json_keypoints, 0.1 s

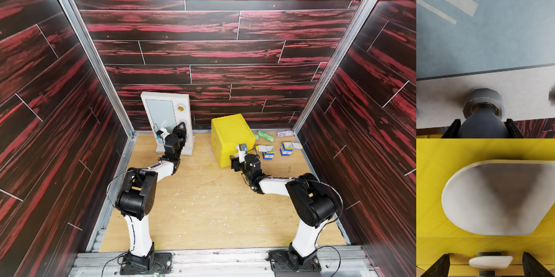R 466 -114 117, 90 23 -37, 25 -97 0, 68. L 569 183 239, 99 -13 0, -2 -13 99, 42. Camera -76 60 882, 66 -2 -75, -2 -100 1
{"right": {"points": [357.7, -141.8, 161.0, 454.9, -71.5, 116.8, 476.8, -156.7, 117.0]}, "left": {"points": [449.6, 198.3, 239.1, 568.0, 179.0, 270.0, 569.2, 187.0, 208.8]}}

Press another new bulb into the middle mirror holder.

{"right": {"points": [357.7, -141.8, 161.1, 454.9, -71.7, 116.9, 476.8, -156.5, 117.1]}, "left": {"points": [450.7, 200.3, 239.5, 571.0, 195.7, 264.7, 568.1, 172.9, 215.1]}}
